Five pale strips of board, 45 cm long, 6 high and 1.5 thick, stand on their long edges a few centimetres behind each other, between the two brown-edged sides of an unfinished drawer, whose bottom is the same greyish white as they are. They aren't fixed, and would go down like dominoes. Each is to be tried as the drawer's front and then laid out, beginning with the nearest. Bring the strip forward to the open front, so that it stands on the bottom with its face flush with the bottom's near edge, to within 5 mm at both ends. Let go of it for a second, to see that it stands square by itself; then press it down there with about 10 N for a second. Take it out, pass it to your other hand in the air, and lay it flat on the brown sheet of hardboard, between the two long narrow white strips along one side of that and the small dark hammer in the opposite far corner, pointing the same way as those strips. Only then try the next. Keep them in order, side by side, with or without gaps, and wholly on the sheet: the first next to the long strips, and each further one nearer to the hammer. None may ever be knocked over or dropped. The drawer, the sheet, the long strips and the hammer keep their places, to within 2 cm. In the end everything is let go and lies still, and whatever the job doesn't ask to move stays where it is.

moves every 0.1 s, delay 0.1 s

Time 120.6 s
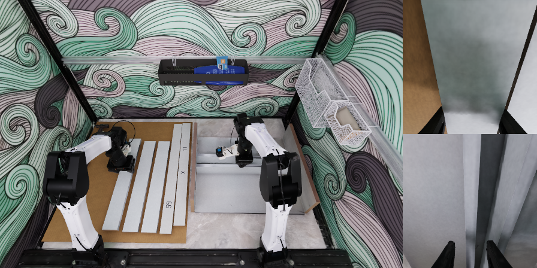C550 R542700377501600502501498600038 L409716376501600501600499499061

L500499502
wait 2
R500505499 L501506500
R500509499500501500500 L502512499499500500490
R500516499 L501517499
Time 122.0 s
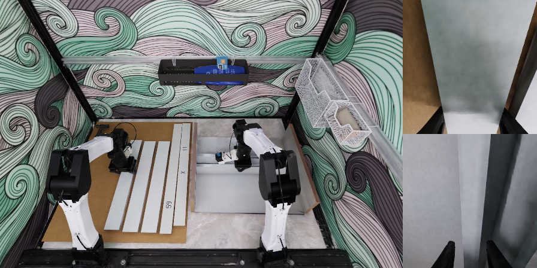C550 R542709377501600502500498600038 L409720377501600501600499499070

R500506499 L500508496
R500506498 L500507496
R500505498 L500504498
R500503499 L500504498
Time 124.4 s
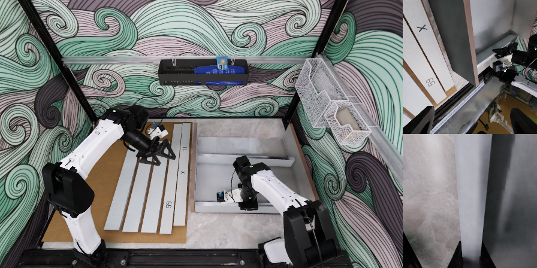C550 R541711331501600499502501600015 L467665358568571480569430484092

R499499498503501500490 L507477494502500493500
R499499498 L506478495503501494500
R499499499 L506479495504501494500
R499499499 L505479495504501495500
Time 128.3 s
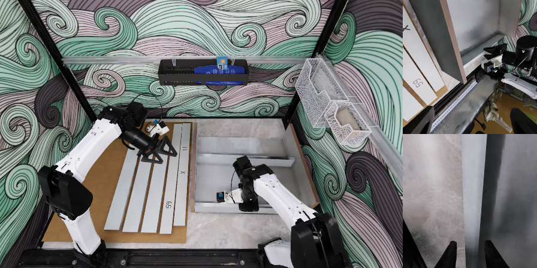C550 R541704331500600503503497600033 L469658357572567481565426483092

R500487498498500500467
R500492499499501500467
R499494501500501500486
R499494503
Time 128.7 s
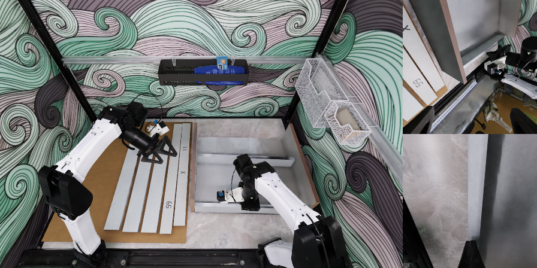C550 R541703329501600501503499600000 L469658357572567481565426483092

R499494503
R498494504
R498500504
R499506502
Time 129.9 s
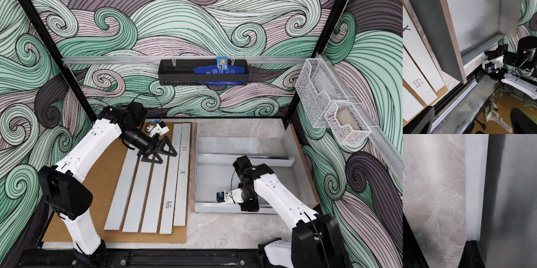C550 R541706330501600502503498600000 L469659357572567481565426483092

R500510501
R500510501
R500510501
R500510501
R500510500
R500510499
R500510499
R500511499
R500510499
R500510499
R500510499
R500511499
R500512499
R500512499
R500512499
R500511499
R500511499
R500511499
R500511499
R500511499
R500511499
R500511499
R500511499
R500510499
R500510499
R500500500500500500500
hold
R500499501
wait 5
R500494503
R500489505
R501487505
R501489502500500500500
R502495498499500499536
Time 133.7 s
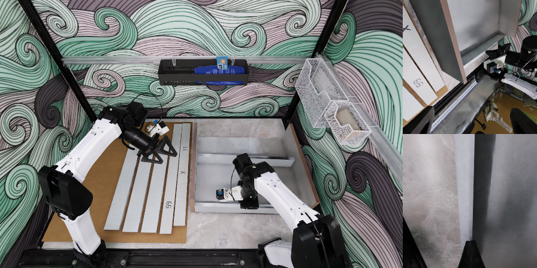C550 R540703332500600505503495600000 L469659357572567481565426483092

R503497496498500499536
R502498497499500500523
R502497498
R502497498
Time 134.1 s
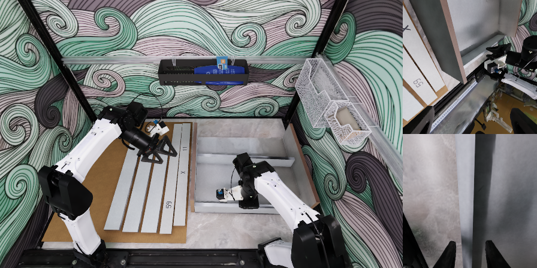C550 R540703332500600504503496600035 L469659357572567481565426483092

R502498498
R501505499
R500512499
R500522500
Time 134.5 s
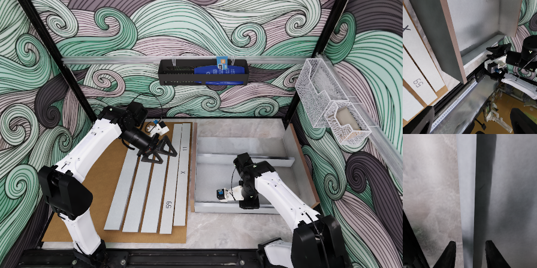C550 R541703332500600504503496600035 L469659357572567481565426483092

R500530499
R500529500
R499525502
R499516503
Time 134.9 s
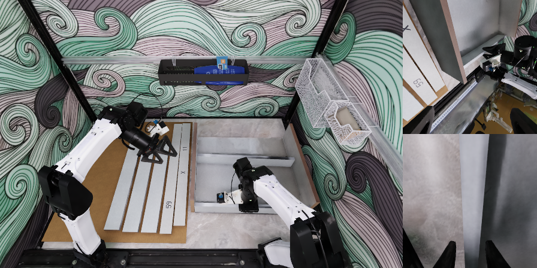C550 R541710330500600503503497600035 L469659357572567481565426483092

R499511503
R499508501500500500465
R500508499499500500465
R500508499499500499485
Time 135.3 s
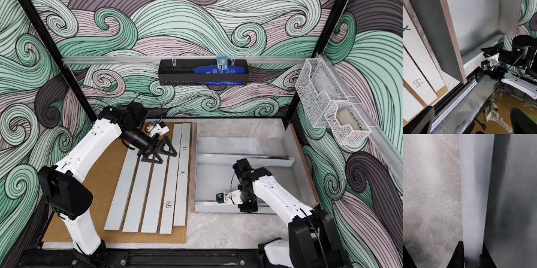C550 R541711331500600504503496600015 L469659357572567481565426483092

R500507501500500499486
R500507500500500499486
R501507499499501499486
R501503498
R501498497
R501487491498501499490
R501475487
R501456480501501499490
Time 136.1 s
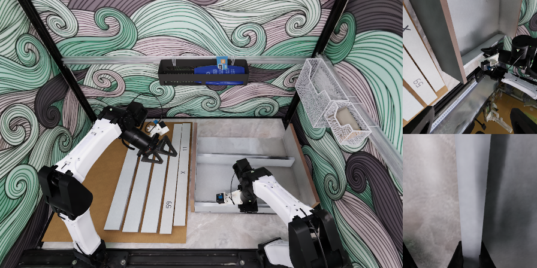C550 R541710330500600502503498600015 L469658357572567481565426483092

R501439477506501500490
R501424481513501499490
R504418482516502499490
R504415488523502498490
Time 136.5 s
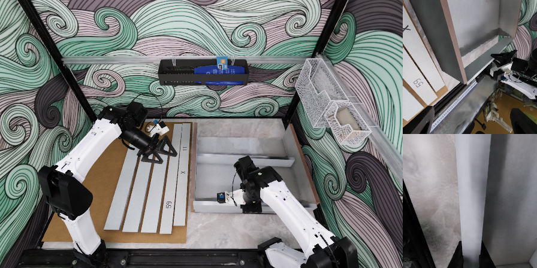C550 R540690326500599515502485599015 L469658357572567481565426483092

R505415492528503499490
R493425498531496499490
R481435504531489499490
R460458512525478500490
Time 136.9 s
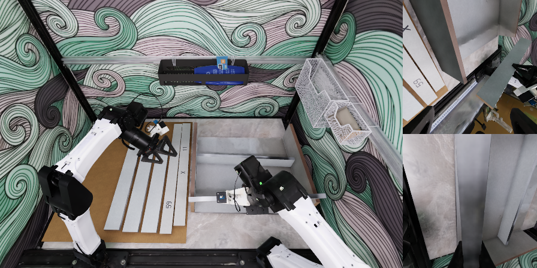C550 R536669324495592538495462592015 L469658357572567481565426483092

R446473519520472502490
R435481524517467505490
R425482528517461507490
R419481527516457510490
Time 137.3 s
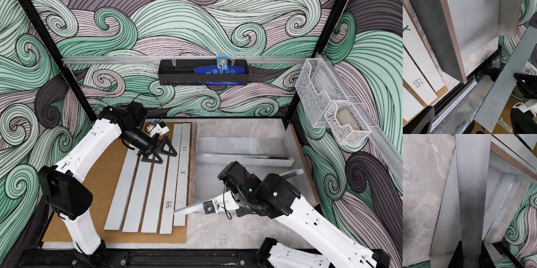C550 R519665327481588544464452580015 L469658357572567481565426483092

R416479525515454512490
R414483525514452514490
R413485526514451515490
R418486525514453517490
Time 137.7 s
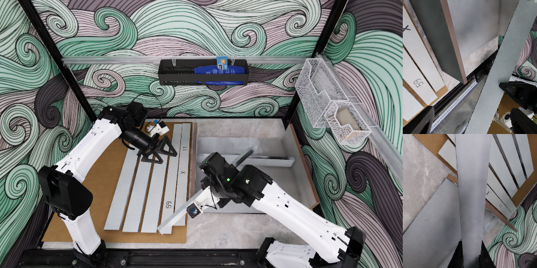C550 R497669332461586532435449557015 L469658357572567481565426483092

R423486524514456519490
R438480519513466518490
R450474516513474518490
R465468511512483516490
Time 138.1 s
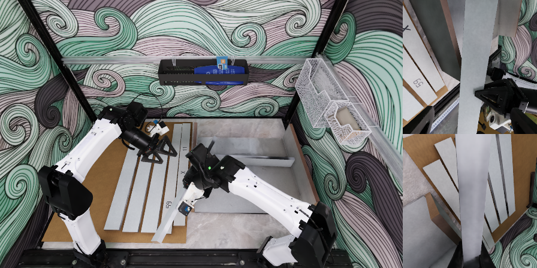C550 R481676336447583517423444532015 L469659357572567481565426483092

R475466509511490514490
R481467509509494512490
R484469509508496511490
R485471509508497511490
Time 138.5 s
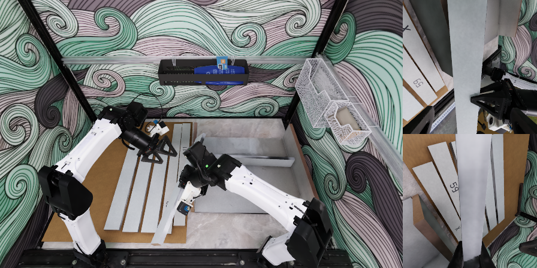C550 R479674336442580515424441525015 L469659357572567481565426483092

R486472508507498510490
R487475508507498509490
R490480506505499507490
R495488503503499505490
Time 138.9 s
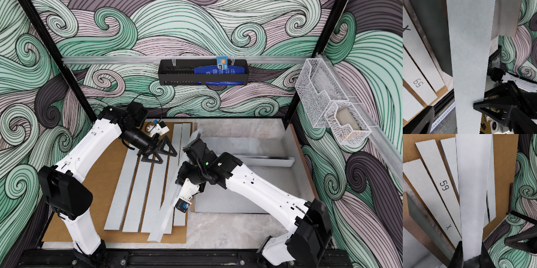C550 R475669338436575518428434521015 L469659357572567481565426483092

R499495500
hold
hold
R502500499
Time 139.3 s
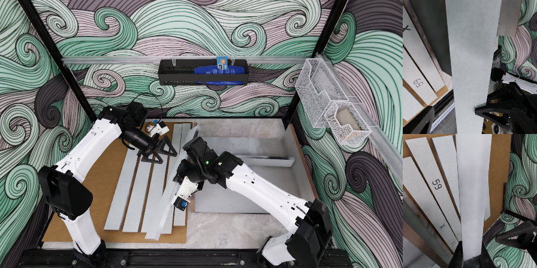C550 R474667339435574518429433520015 L469659357572567481565426483092

R502500499
hold
hold
R501503499
R501504500
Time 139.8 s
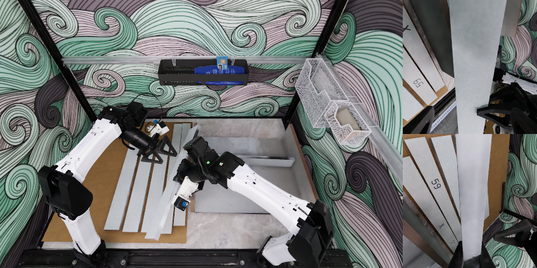C550 R475666339434573518429432519015 L469659357572567481565426483092

R501504499
R501504500
R500503499
hold
hold
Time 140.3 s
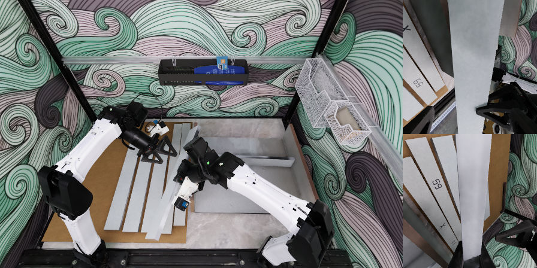C550 R475667338435573518429432520015 L469659357572567481565426483092

hold
L506506499
L513512497
L522521494
L528527491500500501500
L524521494501499501494
L518512498503498500494
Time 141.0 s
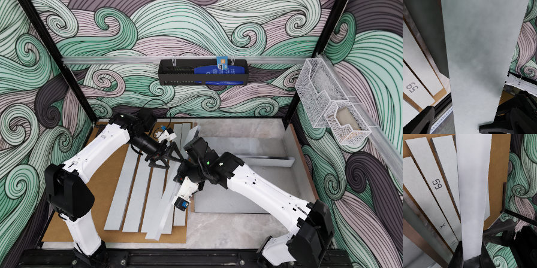C550 R475667338435573518429432520015 L477668354570568477566426483090

L508501502504497499500
L502498501503497499500
L499496499502498499500
L499495497
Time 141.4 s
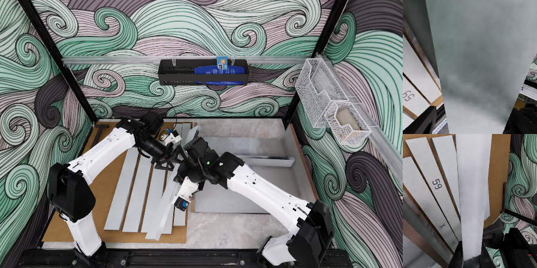C550 R475667338435573518429432520015 L480669355571568480565426483086

L498495496
L498495495
L498495496501499500460
L499496497501500500460
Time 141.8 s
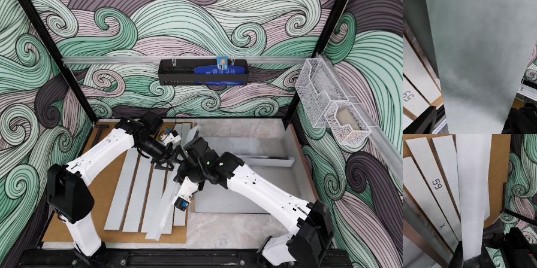C550 R475667338435573518429432520015 L479668354571567481565426483067

L500499499500500500478
L500501499500500500485
L500501499500500500485
L500501499500500500485
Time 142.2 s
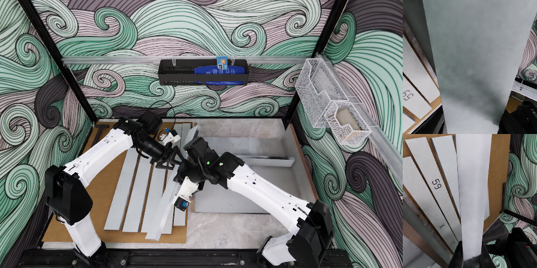C550 R475667338434573518429432519015 L479668354572567482565426483061

R501501501500501499524
R501501501500501499524
R501501501500501499520
R503504499 L502495500
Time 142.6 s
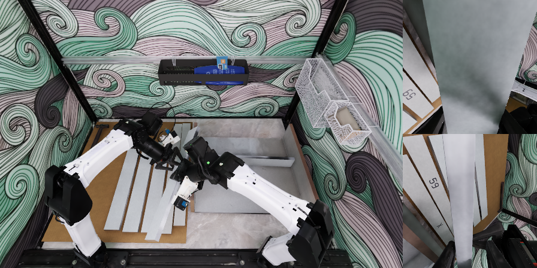C550 R474666339433572519430431518037 L479670354570569482567428483061

R504504498498501498500 L503494500
R504504498498501498500 L502494500
R504504497 L502494500
R510497495 L502494500
